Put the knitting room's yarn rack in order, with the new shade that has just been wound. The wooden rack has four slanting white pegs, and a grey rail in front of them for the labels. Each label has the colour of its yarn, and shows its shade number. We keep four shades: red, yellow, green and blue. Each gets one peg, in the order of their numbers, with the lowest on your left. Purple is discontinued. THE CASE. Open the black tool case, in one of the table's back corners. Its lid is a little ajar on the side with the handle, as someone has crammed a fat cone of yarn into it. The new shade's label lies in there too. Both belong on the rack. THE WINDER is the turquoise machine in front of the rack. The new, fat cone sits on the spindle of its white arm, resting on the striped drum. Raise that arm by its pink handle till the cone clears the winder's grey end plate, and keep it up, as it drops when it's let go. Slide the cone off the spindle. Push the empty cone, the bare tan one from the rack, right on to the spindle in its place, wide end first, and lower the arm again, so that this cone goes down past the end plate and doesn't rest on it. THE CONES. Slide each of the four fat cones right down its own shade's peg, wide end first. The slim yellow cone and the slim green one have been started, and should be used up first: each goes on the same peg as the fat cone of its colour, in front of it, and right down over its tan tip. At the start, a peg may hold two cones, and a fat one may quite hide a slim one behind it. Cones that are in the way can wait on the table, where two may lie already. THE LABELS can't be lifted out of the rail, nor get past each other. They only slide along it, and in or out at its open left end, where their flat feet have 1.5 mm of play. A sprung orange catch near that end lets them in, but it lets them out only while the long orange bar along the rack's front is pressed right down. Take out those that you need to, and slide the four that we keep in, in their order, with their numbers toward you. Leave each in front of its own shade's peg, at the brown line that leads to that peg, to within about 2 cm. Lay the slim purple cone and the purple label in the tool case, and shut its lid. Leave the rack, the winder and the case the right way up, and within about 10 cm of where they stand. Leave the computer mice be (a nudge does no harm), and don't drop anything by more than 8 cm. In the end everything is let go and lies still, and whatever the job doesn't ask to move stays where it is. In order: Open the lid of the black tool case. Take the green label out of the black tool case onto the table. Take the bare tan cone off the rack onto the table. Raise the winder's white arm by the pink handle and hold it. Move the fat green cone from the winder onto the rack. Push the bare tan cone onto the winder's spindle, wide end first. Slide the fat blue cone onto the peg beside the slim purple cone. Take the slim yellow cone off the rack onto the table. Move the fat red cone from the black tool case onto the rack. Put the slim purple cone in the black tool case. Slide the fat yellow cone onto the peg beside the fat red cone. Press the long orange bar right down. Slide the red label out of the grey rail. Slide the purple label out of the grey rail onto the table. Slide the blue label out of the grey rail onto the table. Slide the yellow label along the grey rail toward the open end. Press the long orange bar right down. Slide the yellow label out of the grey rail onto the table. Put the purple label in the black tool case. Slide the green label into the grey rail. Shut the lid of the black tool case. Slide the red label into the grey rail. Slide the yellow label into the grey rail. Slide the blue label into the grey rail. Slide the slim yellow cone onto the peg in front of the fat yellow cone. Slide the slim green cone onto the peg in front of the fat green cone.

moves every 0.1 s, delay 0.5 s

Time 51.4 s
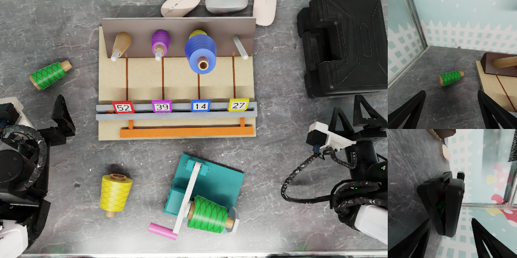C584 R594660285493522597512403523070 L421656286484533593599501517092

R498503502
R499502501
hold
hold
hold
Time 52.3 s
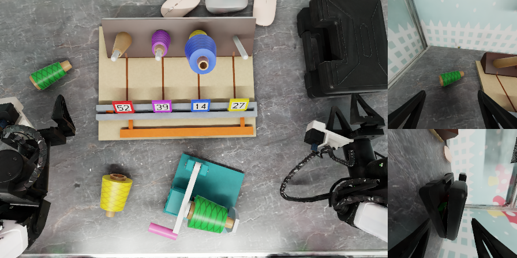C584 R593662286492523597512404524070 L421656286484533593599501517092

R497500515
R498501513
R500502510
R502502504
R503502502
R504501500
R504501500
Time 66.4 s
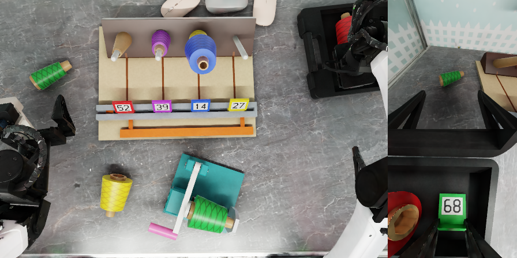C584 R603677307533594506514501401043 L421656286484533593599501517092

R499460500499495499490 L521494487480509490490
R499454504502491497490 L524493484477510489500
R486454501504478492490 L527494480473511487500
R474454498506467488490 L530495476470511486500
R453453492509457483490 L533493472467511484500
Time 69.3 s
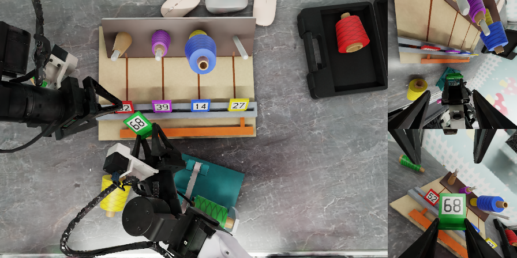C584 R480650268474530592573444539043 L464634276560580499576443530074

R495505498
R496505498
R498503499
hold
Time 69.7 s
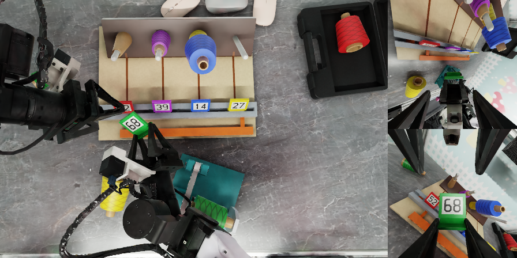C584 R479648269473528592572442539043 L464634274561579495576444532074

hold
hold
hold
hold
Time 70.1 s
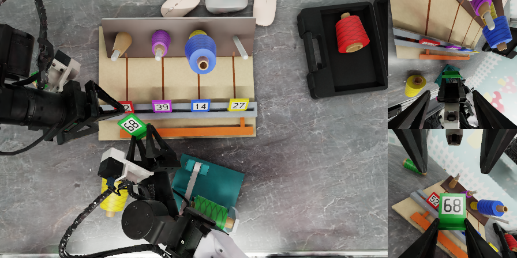C584 R478650268472527592572443538043 L464634274561579495576444533074

hold
hold
hold
L502503503501499501500
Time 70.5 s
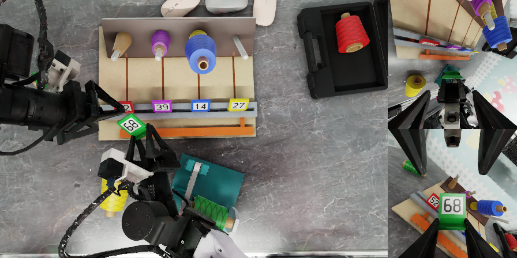C584 R478649268472526593573443538043 L464634274561579495576444533074

L504507505
L510513505
L515519506503499501500
L518522505503499501500
L518522505503499501500
L513515506504499501500
L508511505503499501500
L503506506503499502500
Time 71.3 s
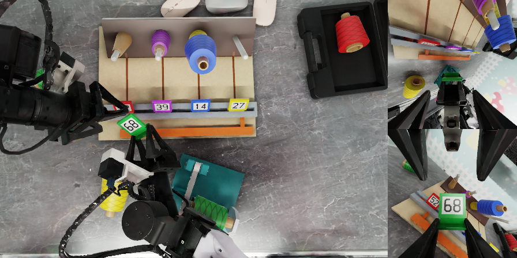C584 R478649268472526593573443538043 L466637274561579494576444534074

L501503506503499502500
L500501506503499502500
L499501505503500501500
L499501505503500501500
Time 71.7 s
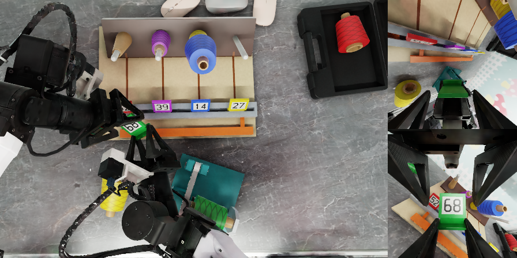C584 R478649268472526593573443538043 L472644272561579492576445534074

L499501504503500501500
L498501504502500502460
L499501502502500501460
L499500501501500501460
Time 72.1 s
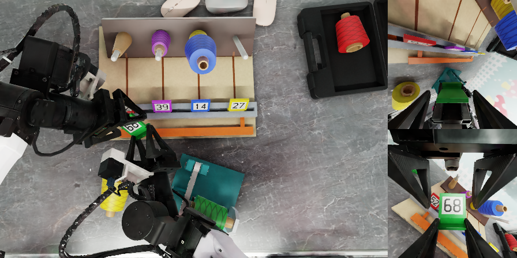C584 R478650268472526593573443538043 L473645273561579493576445534074

L499500501501500501460
L499500501501500501460
L499500501501500501460
hold
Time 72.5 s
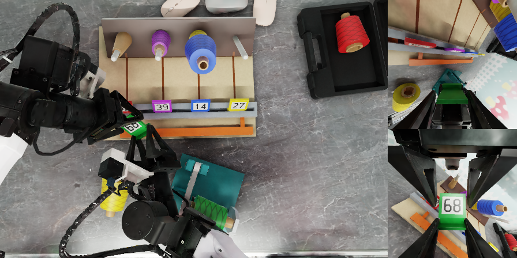C584 R478650268472526592573443538043 L473645273560580494576445534043

hold
hold
hold
R500499500501500500522
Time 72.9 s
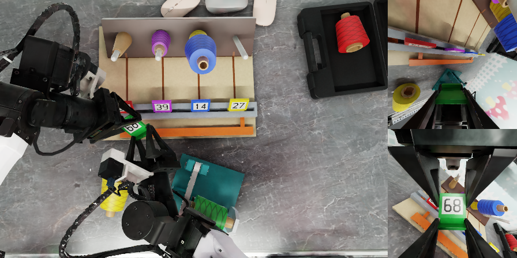C584 R478650268472526592573443538044 L473645273560580494577445534043

R500499500501500500522
R500499500500500500520
L502498499
L502497499
L502497499
L502497498
L502497498
R502498497 L502497498
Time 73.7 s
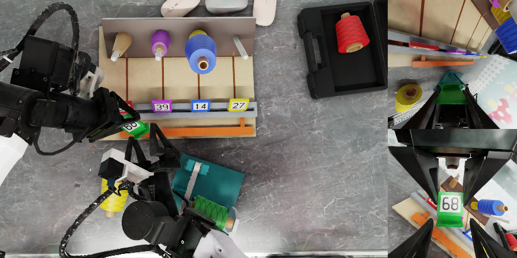C584 R478650268472526592573443538064 L472646274558582495578447533043

R504498494500501500500 L502497499
R507496484 L502498499
R508492476500502500500 L501498499
R508486470
R508480470501501503500
R507481477501501504500 L488506501505502506490
R506486484501501503500 L477513502510505512490
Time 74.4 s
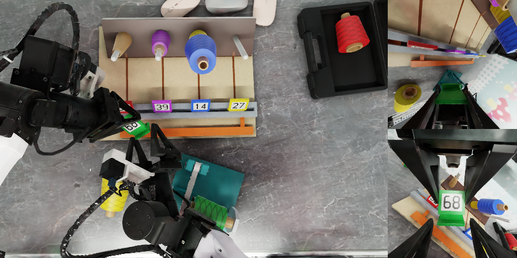C584 R479652267473527592572442538064 L472645274559581495577446533043

R505490492 L451522501518509523490
R504493496 L430526502525512532490
R504493498 L413529503528514538490
R503492498 L407529505529515543490
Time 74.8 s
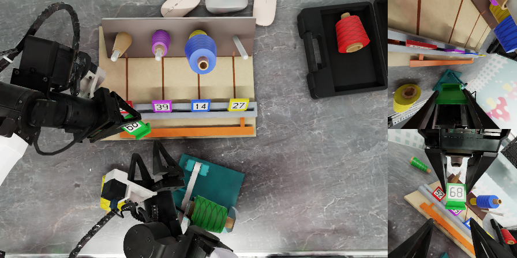C584 R481649257472527592571441538064 L472646274559580495577445533043

R502492498 L419531507524514541490
R502492498 L432531508520513538490
R502493499 L456529511514509528490
R501496499 L473527512510505519490
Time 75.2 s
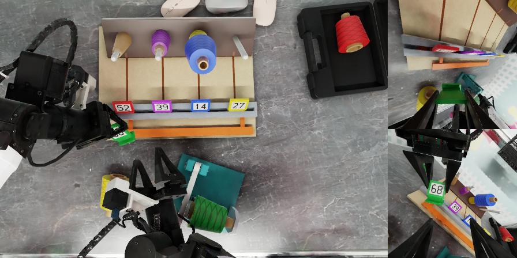C584 R481648256473526593571441538064 L458654269539592502591461517043

L484519512507502511490
L489515508504500507490
L492510506503500505490
L492508505501499505490
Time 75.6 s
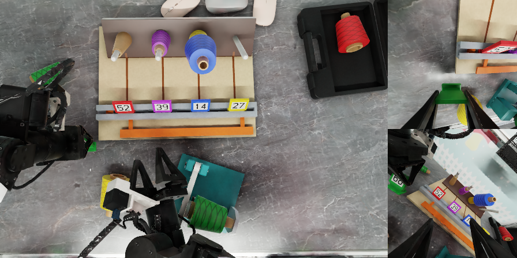C584 R482646256473525593573442537064 L440665265508599512600492500043

L492506505501499505490
L492505505501499505490
L492505504501499505490
L493505504500499505490
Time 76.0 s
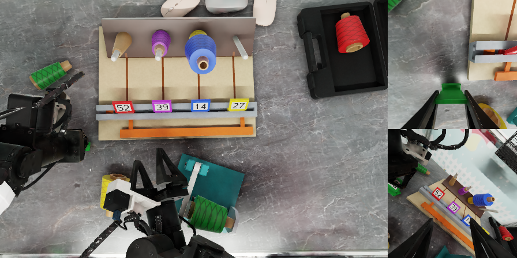C584 R482646255473526593573443537064 L437669266503599516600497498043

L494505503500499504490
L495503502
L497500502
hold
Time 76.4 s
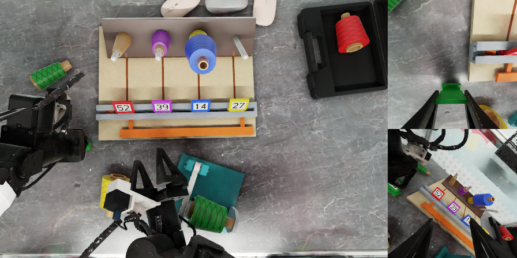C584 R482646255473526593573443537064 L437670266502598517600498498043

hold
hold
hold
R504499502499499499500 L501501500
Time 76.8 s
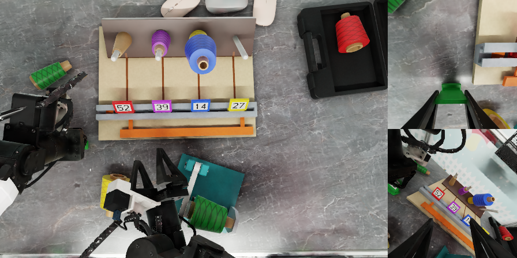C584 R482646255473526593573443537064 L436671267499599517600502499043

R509497505498498498500 L501503500
R528493510495499500500 L501503500500500499540
R544488515492501502500 L500503499500500500540
R565491513487508509500 L500504498499500500537
R574499506482513516500 L500504497499500500506
R576514492478518521500 L499500494498500500500
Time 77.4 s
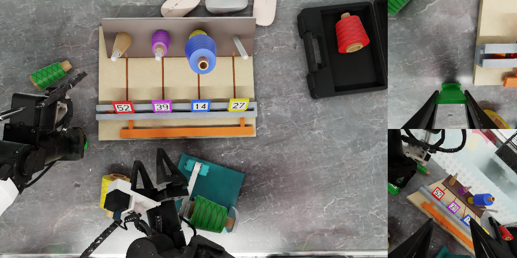C584 R482647255473526593572442538064 L435671267498598517600502499043

R576525484475522525500 L499497491497500500500
R570532478475525526500 L499486489497500500500
R567535475476527527500 L499476489
R554531478480524524500 L500463497505501501481
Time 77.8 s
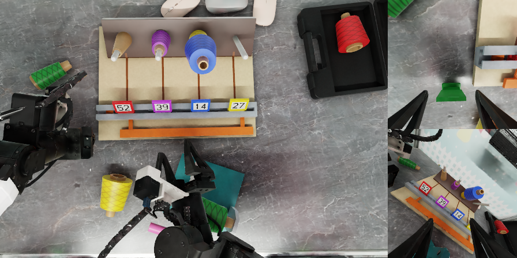C584 R498642260477531592578449536064 L435671267498598518600502499084

R545526482484521520500 L501452508513502501481
R529517489489515514500 L513448527528505503490
R519510494492510509500 L526448541540508504500
R510507497494505505500 L539453551547509503500
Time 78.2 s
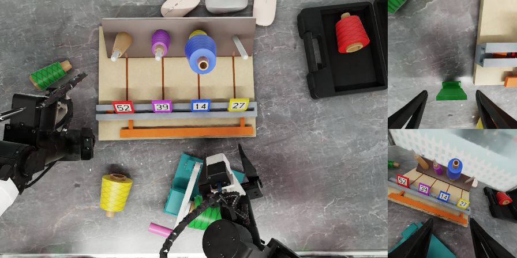C584 R524645256490546588596481521064 L435671265498599515600502499085

R506505498496503503500 L544458556550507501500
R503503499497501502500 L542462559548505499500
R502502500 L541461560547504497500
R502502500 L538462558544502495500
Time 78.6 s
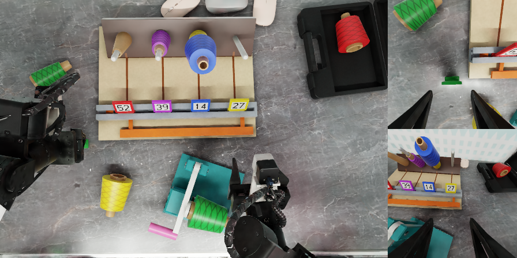C584 R535649253497554584600497506064 L437660268496595530600505496067

R502502500 L536467554541501494500
L531473547536501493500
L527475542533501493500
L520481535526501493500
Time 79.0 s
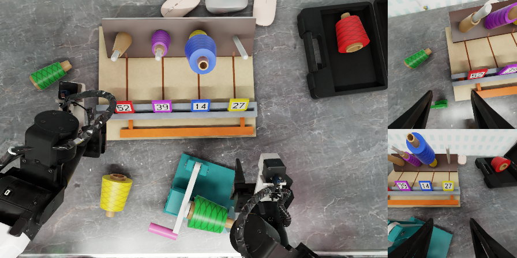C584 R536650252498556583600501502064 L451652282499572569598513488067

L515486529520501494500
L510490523513500496500
L506493520508500497500
L504490516506500498500
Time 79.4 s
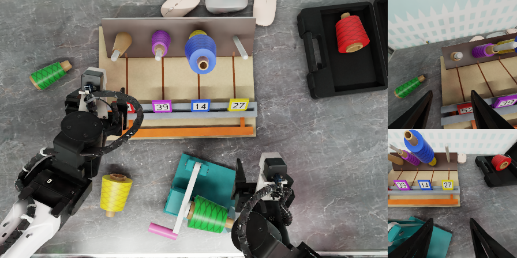C584 R537651252498558582600501502064 L460652295502549587598516489067

L504484513506500497500
L503482510507500497500
L503483509506500497500
L503484509506500497500
